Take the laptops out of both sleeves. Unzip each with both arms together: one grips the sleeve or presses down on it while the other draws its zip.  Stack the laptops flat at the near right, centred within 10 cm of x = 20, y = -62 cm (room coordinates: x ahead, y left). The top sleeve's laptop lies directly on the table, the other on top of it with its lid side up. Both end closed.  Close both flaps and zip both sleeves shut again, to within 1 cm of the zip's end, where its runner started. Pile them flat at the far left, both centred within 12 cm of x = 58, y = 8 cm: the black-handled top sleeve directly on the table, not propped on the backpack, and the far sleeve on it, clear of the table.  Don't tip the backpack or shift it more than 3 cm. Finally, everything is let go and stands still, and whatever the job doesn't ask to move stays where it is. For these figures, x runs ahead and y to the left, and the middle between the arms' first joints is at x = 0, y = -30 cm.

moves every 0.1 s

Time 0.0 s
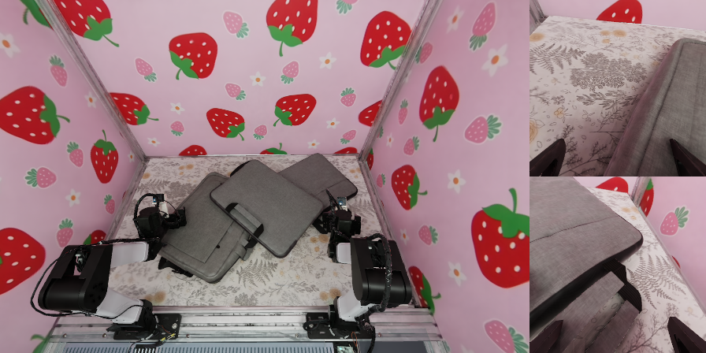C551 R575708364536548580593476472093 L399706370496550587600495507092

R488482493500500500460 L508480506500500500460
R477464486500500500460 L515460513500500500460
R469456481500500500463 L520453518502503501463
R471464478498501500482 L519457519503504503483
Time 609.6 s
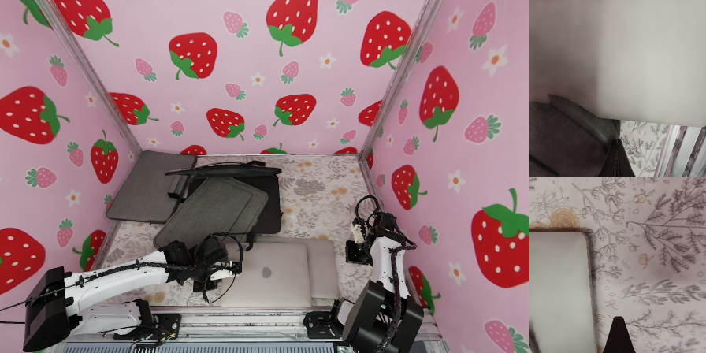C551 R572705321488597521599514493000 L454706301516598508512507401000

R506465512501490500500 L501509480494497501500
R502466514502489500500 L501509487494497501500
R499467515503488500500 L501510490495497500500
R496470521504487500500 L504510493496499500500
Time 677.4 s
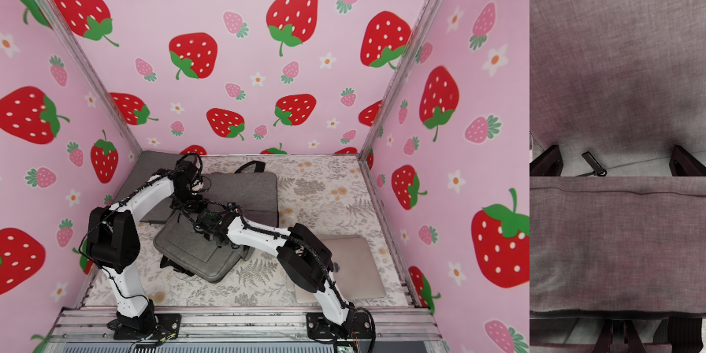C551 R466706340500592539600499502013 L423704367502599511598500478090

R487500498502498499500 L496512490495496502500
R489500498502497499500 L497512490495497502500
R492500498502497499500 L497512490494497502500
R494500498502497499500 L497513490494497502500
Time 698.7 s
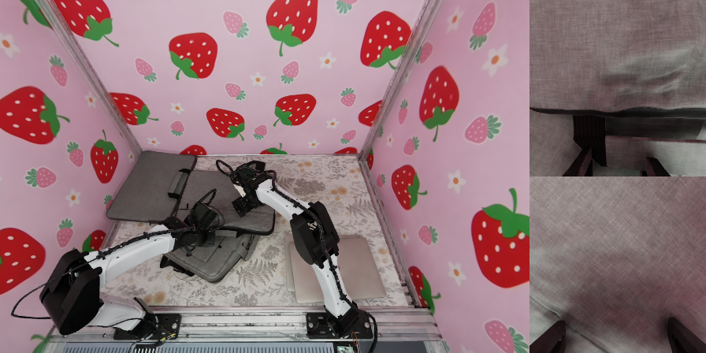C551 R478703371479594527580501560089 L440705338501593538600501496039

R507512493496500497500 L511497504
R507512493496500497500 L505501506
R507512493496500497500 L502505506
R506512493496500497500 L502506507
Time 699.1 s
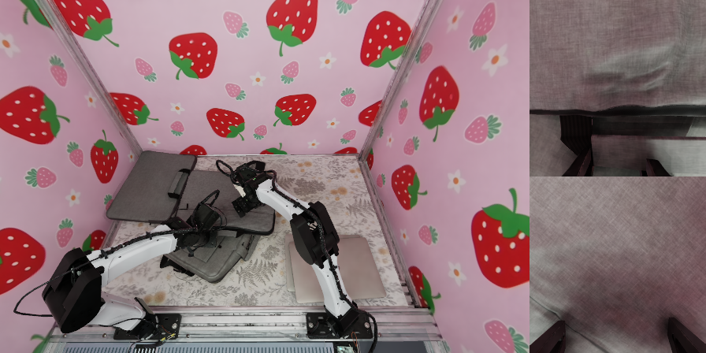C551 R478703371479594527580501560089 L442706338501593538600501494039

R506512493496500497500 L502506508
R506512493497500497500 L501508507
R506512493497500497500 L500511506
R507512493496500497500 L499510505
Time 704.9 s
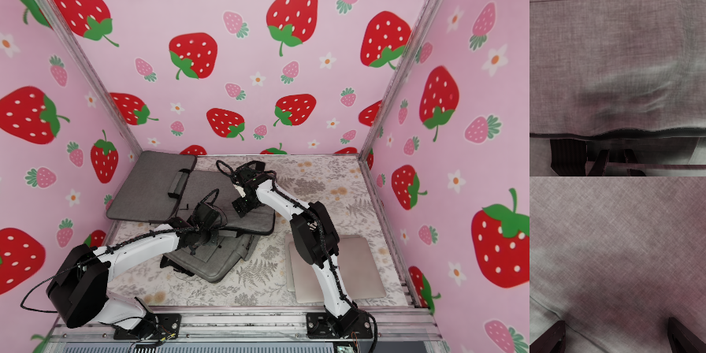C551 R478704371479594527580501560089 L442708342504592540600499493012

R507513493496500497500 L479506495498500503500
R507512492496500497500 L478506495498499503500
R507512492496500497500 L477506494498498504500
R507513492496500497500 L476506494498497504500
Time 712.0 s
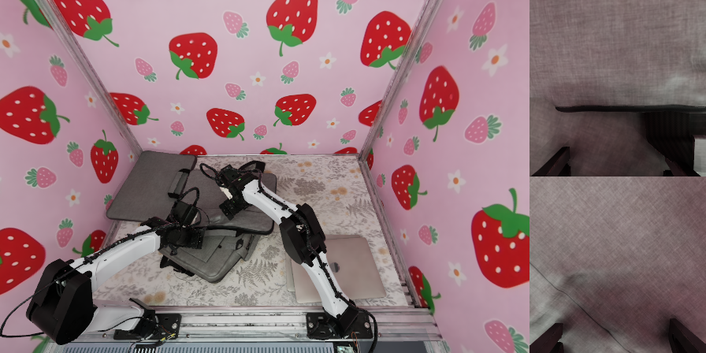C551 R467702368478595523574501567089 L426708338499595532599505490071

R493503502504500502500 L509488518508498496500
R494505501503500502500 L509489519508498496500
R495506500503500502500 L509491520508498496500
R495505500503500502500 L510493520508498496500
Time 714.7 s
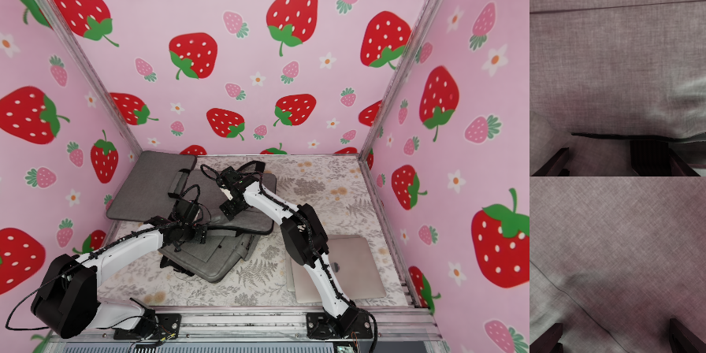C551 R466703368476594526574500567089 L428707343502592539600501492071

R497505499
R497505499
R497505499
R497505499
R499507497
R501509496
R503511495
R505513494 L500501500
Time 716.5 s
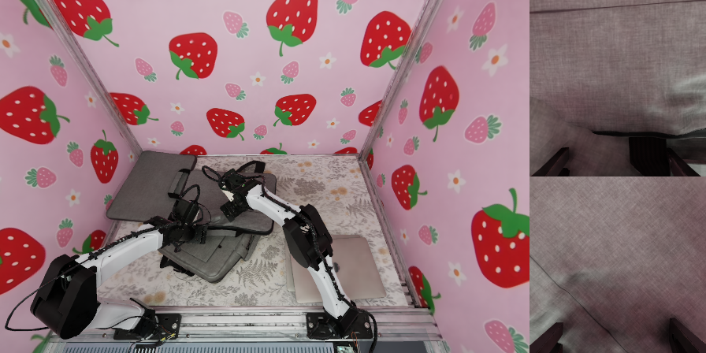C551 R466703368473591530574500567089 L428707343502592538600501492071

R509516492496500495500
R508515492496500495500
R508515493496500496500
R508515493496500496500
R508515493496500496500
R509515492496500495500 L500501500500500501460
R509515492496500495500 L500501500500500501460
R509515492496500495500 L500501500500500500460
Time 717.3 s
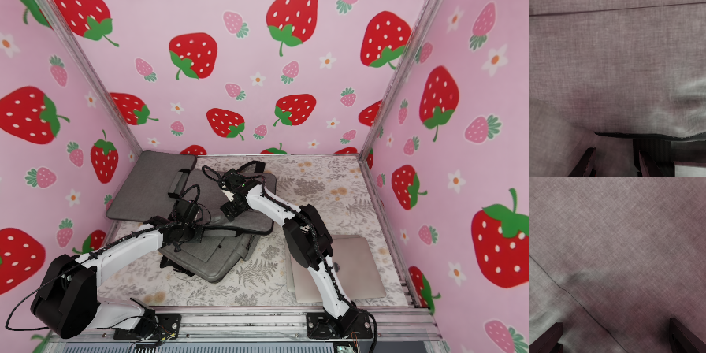C551 R466703368473591530574500567089 L428707343500592539600503493028

R508515493496500495500 L501501500500500499477
R508515493496500496500 L501501500500500499486
R508515493496500496500
R508515493496500496500
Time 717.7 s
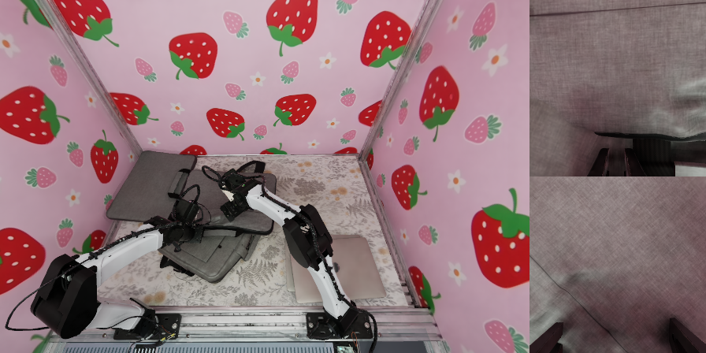C551 R466703368473591530574500567089 L428707343500592539600503493012

R508515493496500495500
R509515493496500495500 L502501500500500499506
R508515493496500495500
R508515493496500496500
R508515493496500496500
R508515493496500496500
R508515493496500496500
R509515493496500495500
R509515493496500495500
R509515493496500495500
R508515493496500496500
R508515493496500496500
R508515493496500496500
R508515493496500496500
R508515493496500495500 L494501500
R509514493496500495500 L489501500
R508514493496500495500 L485501500
R508514493496500496500 L482501501
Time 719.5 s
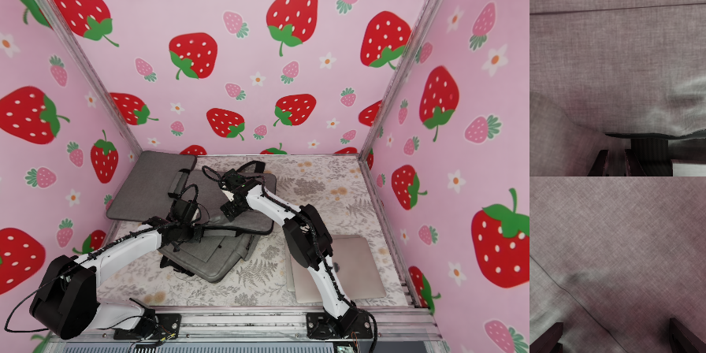C551 R466703368473591530574500567089 L428708344504592539600499492012

R508513493496500496500 L480500500
R508513493496500496500 L482500500500499504500
R508513493496500496500 L481500500500498505500
R508513493496500496500 L479500501500497505500
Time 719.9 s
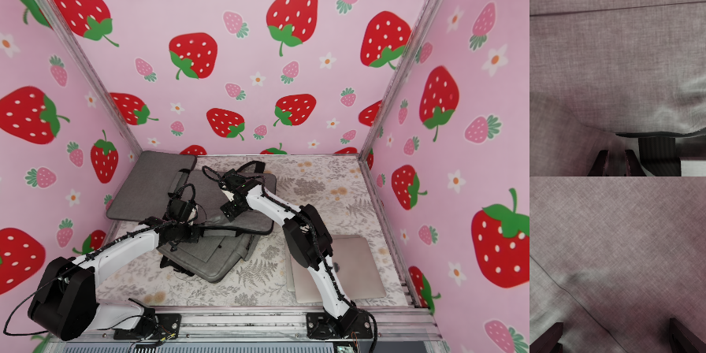C551 R466703369472591530574500567089 L427708344507592538599497489012

R508513493496500496500 L477500501500497505500
R508513493496500496500 L475500500500496505500
R508513493496500496500 L477500500501495505500
R508513492496500496500 L479500500501494505500
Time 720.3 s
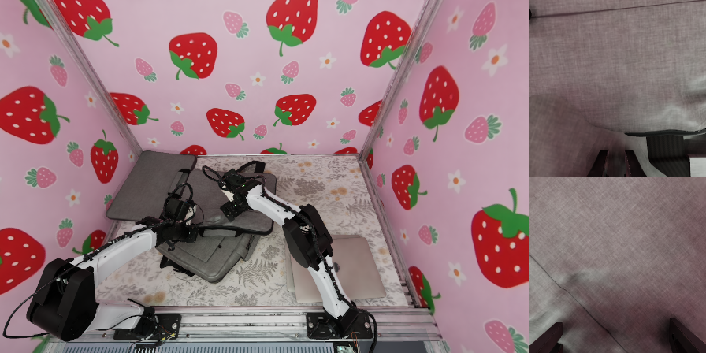C551 R466703369472591530574500567089 L425708344508592538599496486012

R507513492496500496500 L481500500501494505500
R508513492496500496500 L481500500500494506500
R508512493496500496500 L481500500500494506500
R508512493496500496500 L481500500500494506500
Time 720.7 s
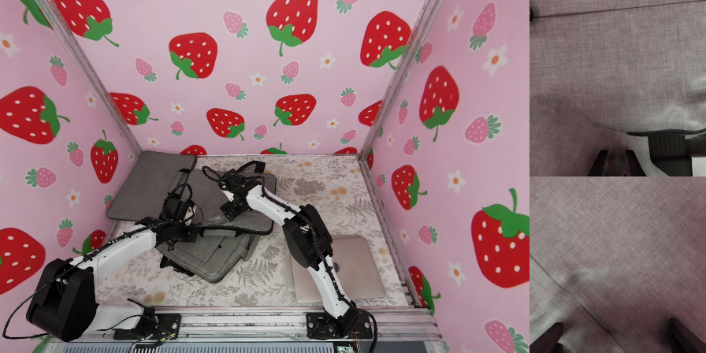C551 R466703369472591530574500567089 L424708344509592538599496486012

R508513492496500496500 L482500499500494506500
R508513492496500495500 L484500499500494505500
R509513492496500495500 L487500498500495505500
R509513492496500495500 L490500498500496505500
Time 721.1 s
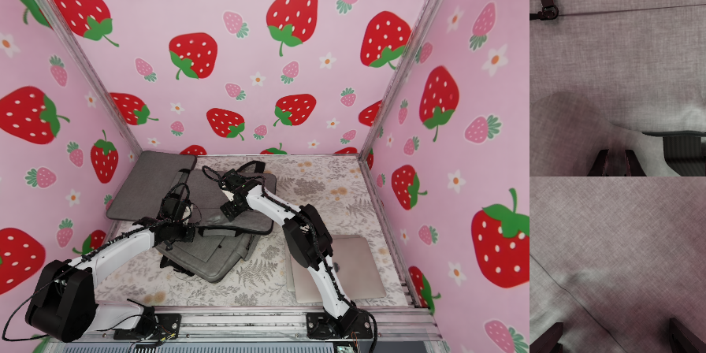C551 R466703369472591530574500567089 L421708345505592539599499490013

R509513492495500495500 L494500498500497503500
R509513492495500495500 L497500498
R509513492495500495500 L500500497
R509513492495500495500 L501500498
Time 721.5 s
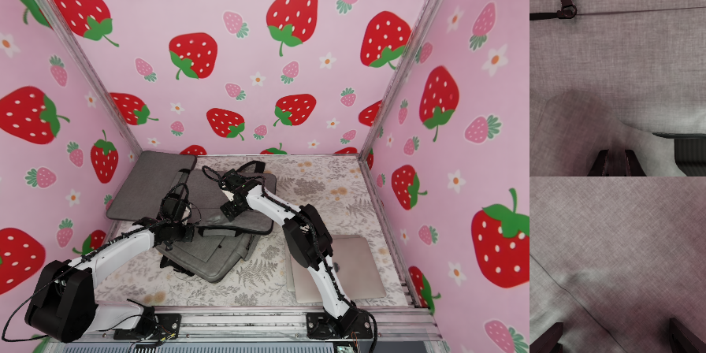C551 R466703369472591531574500567089 L420708345502592539600501493013

R509513492495500495500 L501500498
R508513492495500495500 L502500498
R508513492495500495500 L502500498
R508513492496500495500 L502500498
R509513492495500495500 L502500498
R509513492495500495500 L502500498
R509513492495500495500 L502500498
R509514492495500495500 L496500499
R509515493495500495500 L491500499499500500500
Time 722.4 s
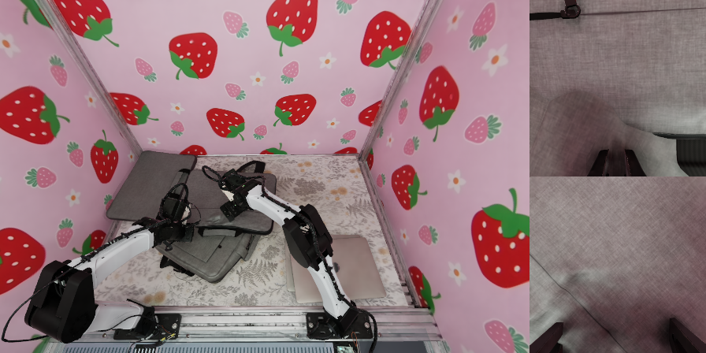C551 R466703369472591530574500567089 L419708345501592539600501493012

R509515493495500495500 L486500499
R508515493495500495500 L485500500
R508515492495500495500 L486500500
R508515492496500495500 L490500500
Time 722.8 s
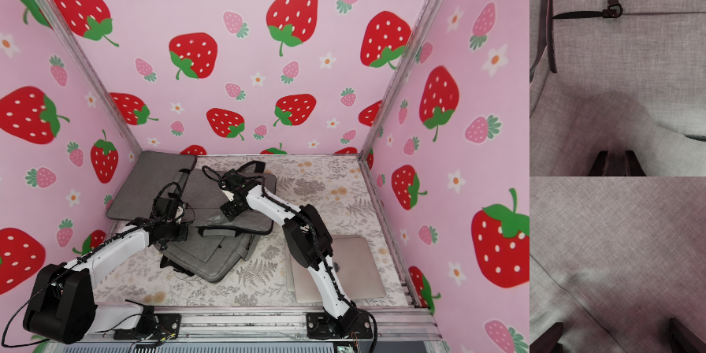C551 R466703369472591530574500567089 L413708345500592539600502496012

R508515493495500495500 L492500500
R509515493495500495500 L497500499500503499500
R509515493495500495500 L498500499500503499500
R508515492496500495500 L498500500499503499500
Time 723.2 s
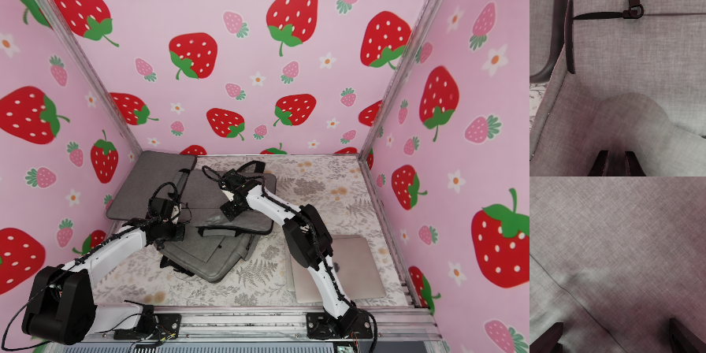C551 R466703369472591530574501567089 L411708345499592539600502497012

R508515492496500495500 L496500500499503498500
R509515493495500495500 L496500500499503498500
R509515493495500495500 L499500500499503498500
R509515493496500495500 L503500500500504498500
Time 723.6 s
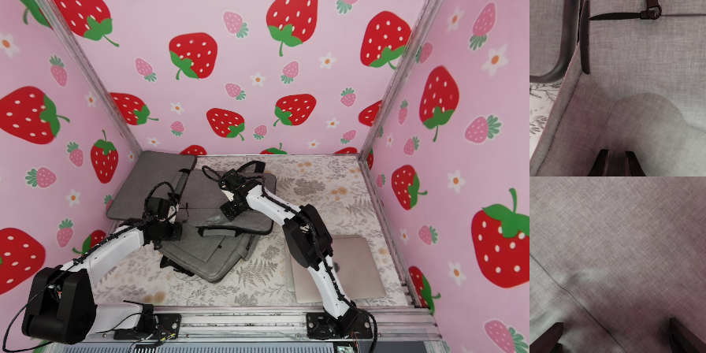C551 R466703369472591530574501567089 L408708345499592539600502497012

R508515492495500495500 L504500500500503498500
R509515493495500495500 L505500499500503498500
R509515493496500495500 L505500499500503498500
R508515493495500495500 L505500499499503498500
R508515492495500495500 L505500500499503499500
R509515493495500495500 L504500500499503499500
R508515492495500495500 L504500500499503499500
R508515492496500495500 L504500500499503499500
R508515492496500495500 L503500500
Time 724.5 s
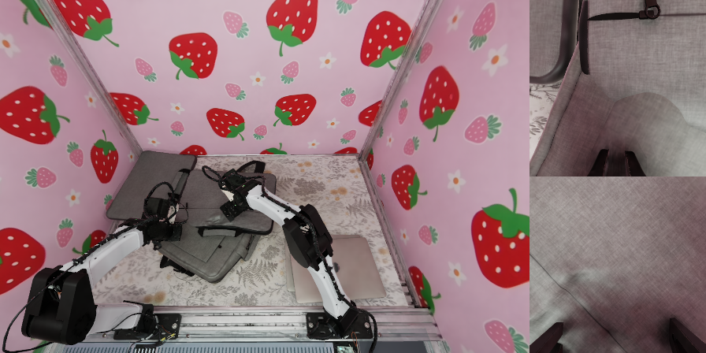C551 R466703369472591530574501567089 L408708345499592539600502496012

R509515493495500495500 L503500500
R509515493496500495500 L503500500
R509515493496500495500 L503499501
R509515493495500495500 L503499501
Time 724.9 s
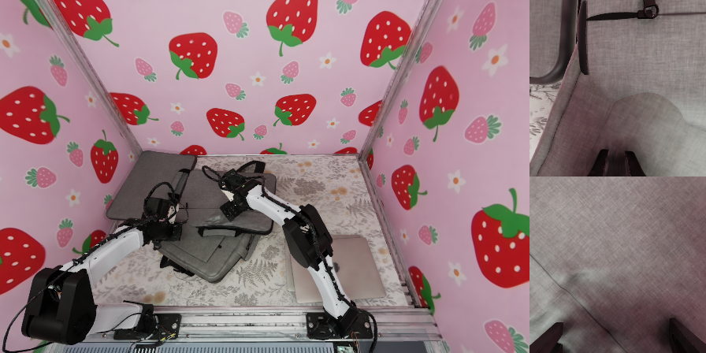C551 R466703369472591530574501567089 L408708345500592539600503495012

R509515493495500495500 L503499501
R509515493495500495500 L503499501
R508515492495500495500 L502500501
R508515492495500495500 L502500501
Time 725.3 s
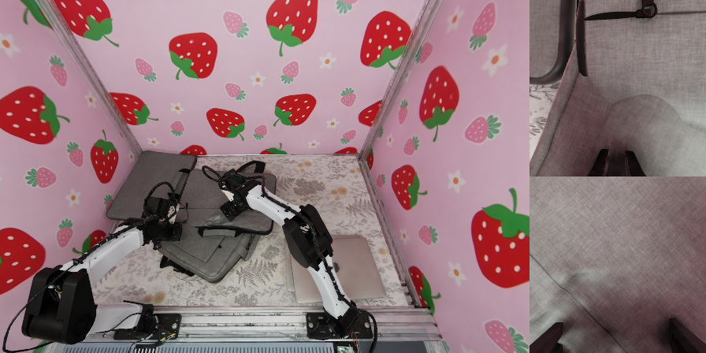C551 R466703369472591530574501567089 L408708345500592539600502494012

R508515493496500495500 L499500500500505499500
R509515493496500495500 L496500499500511499500
R509515493495500495500 L494501500500517499500
R509515493495500495500 L493501500500520500500
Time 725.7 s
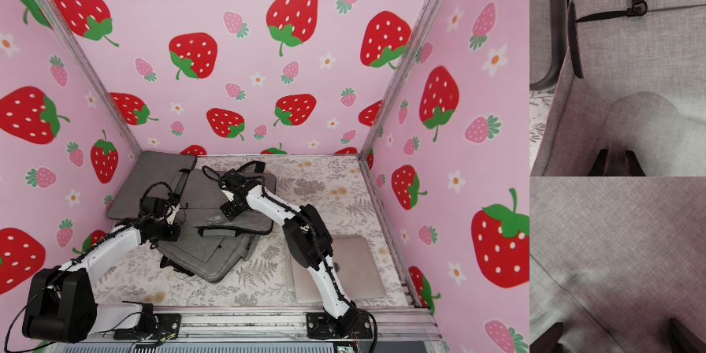C551 R466703369472591530574501567089 L408708345506592538599500484012

R509515493495500495500 L493500501501522501500
R508515493496500495500 L492501501501522502500
R508515493495500495500 L491501503501522502500
R508515493496500495500 L490501504501521502500
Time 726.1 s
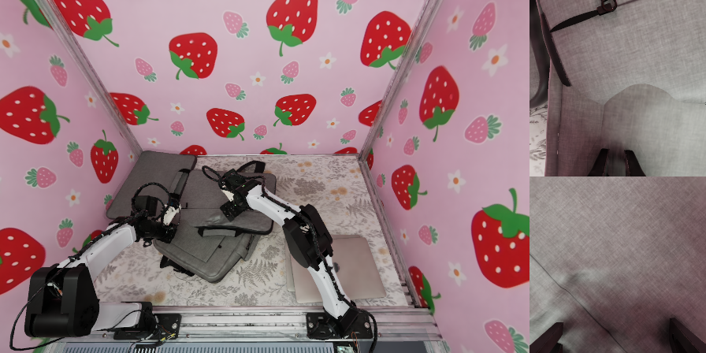C551 R466703369472591530574501567089 L407708345516592535593498463012

R509515493495500495500 L490501505501521502500
R509515493495500495500 L490501505501521502500
R509515493496500495500 L491501506502522502500
R508515492495500495500 L491501507502522502500
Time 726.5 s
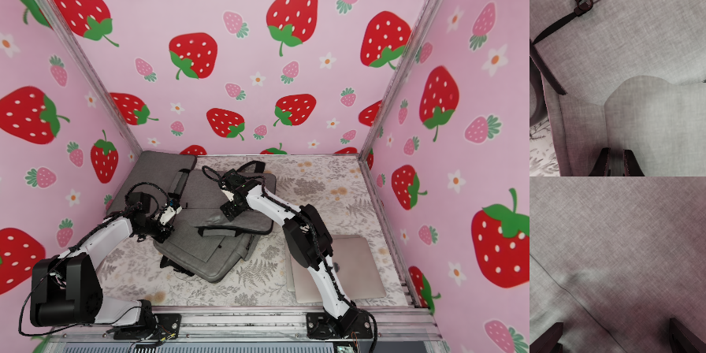C551 R466703369472591530574501567089 L405708346523593530584496445011

R508515492495500495500 L493501507503515502500
R508515493495500495500 L494500507503508502500
R508515493495500495500 L495500507504503502500
R508515492495500495500 L495500507503500501500
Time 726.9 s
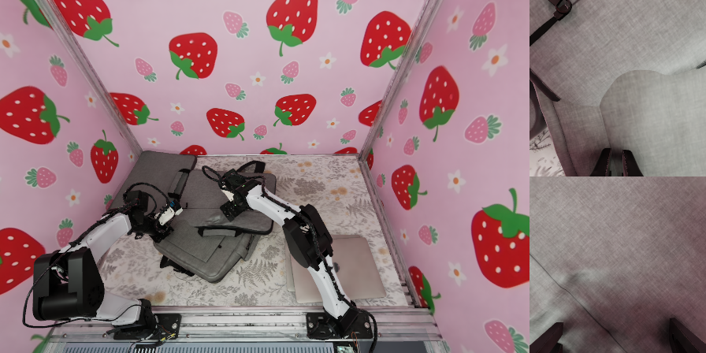C551 R466703369472591530574501567089 L404708346527593526575497434009

R508515492495500495500 L495500507503499501500
R508515493495500495500 L495500507503498501500
R509515493495500495500 L496500507502498501500
R509515493495500495500 L496500507502498501500
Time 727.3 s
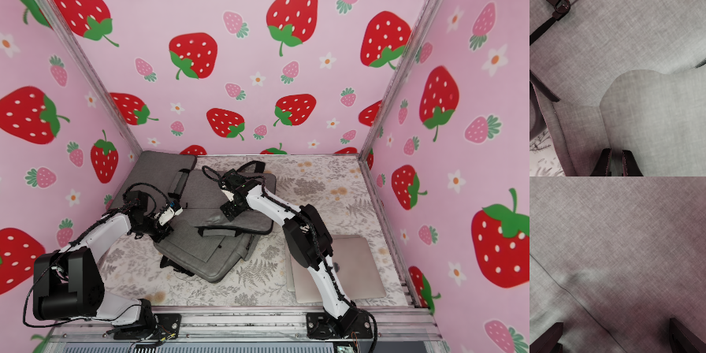C551 R466703369472591530574501567089 L404708346527593526575497434009

R508515492495500495500 L496500506502498501500
R508515492495500495500 L496499506503498501500
R508515492495500495500 L497498506503498501500
R508515492495500495500 L498498506503499501500
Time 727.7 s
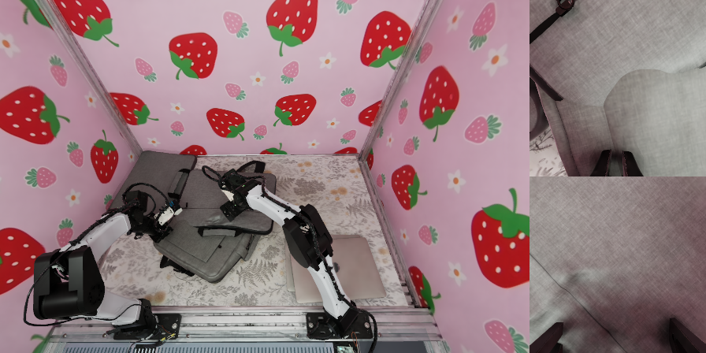C551 R466703369472591531574501567089 L404708346527593527575497434009

R509515492495500495500 L498498505
R509515492495500495500 L499499504
R509515492495500495500 L499499503
R509516491495499494500 L500499502
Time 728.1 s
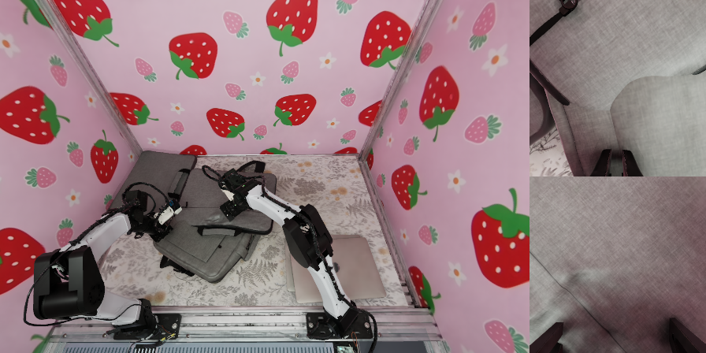C551 R465703369471591531574501567089 L403708347526592528576499434009

R509516491495499494500
R510516491494500494500
R510516491494500494500
R511516490494500494500
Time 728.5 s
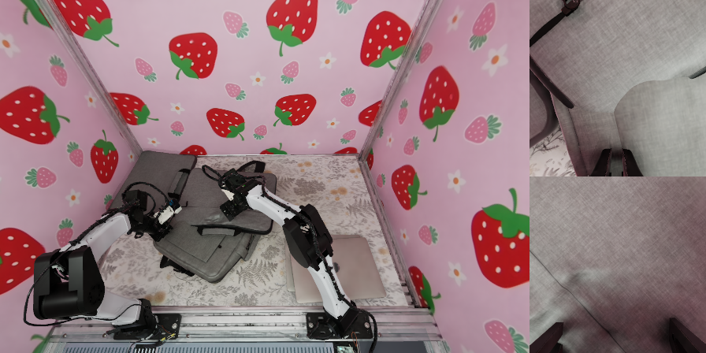C551 R465703370471590532574501567089 L403708348526592529576499435009

R510516490494500494500 L501500498
R510517490494500494500 L501500498
R511517490494500494500 L501500498
R511517490494500494500 L501500498
R500500500500500500500 L500500500
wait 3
R492489503502499502500 L500499499500495500535
R483478506504498504500 L501499498500490500535
R469477510506497506500 L501499495499487499519
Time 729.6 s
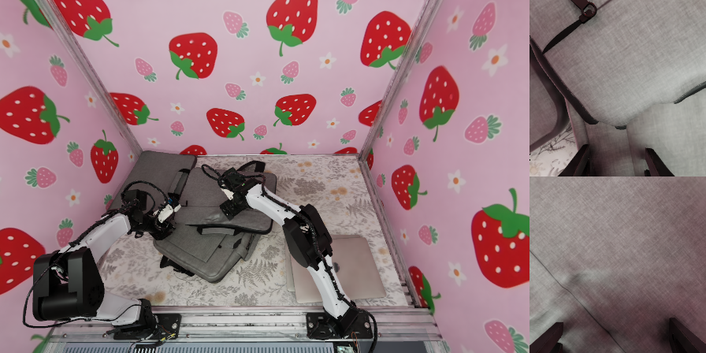C551 R464702370471591531574501567089 L402707350524591534579501439043

R457479513508496507500 L501501491497486499500
R453478514510496508500 L502503491496487499500
R457483512510497509500 L503504490496487500500
R465487512510498509500 L503504490496488500500
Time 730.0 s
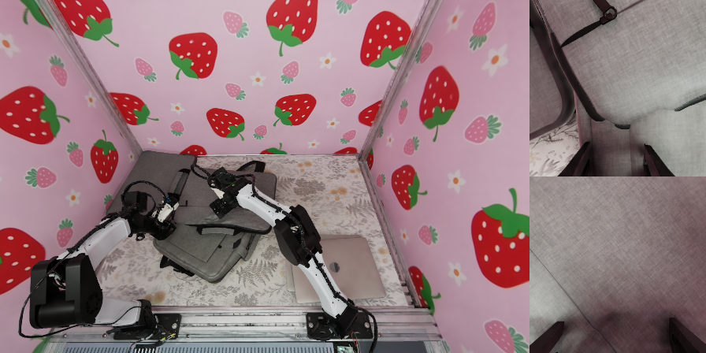C551 R455702372467589533571501570089 L403706350521590537586501448043

R469490512510498510500 L502504490496488500500
R474491512509499509500 L501504491496491500500
R480495509507499507500 L501505491495489500500
R486499506506500505500 L502505490495488500500
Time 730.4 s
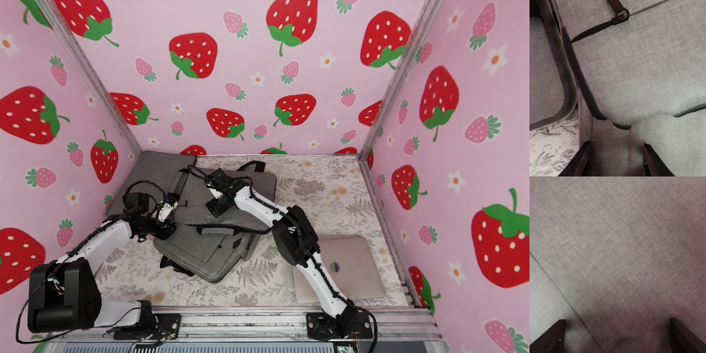C551 R449702374461584537570501571089 L403706349518590539591500459043

R489500504505500504500 L503505490496489501500
R493503502504500503500 L503504490496489501500
R496505499 L503504491496488501500
R499507497 L503505491496488501500
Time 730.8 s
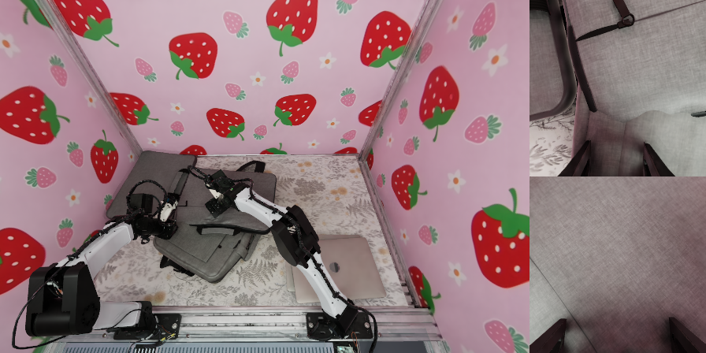C551 R448702375458582540570501571089 L404706349514590541595500468043

R499506497 L502507493496491501500
R499506496 L501507495496494501500
R499505496 L500507495496496502500
R499505496 L500507494496498502500
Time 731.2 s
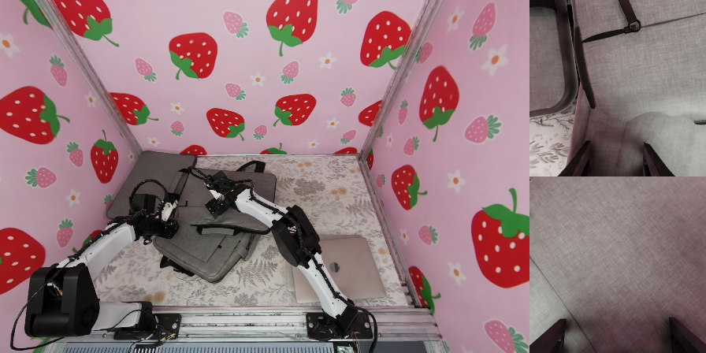C551 R448703375458581541570501571089 L405706350512590542596500474043

R499505496 L500508493495499502500
R499505496 L499508492495499502500
R499505496 L500508492495499502500
R499505496 L500508492495500501500
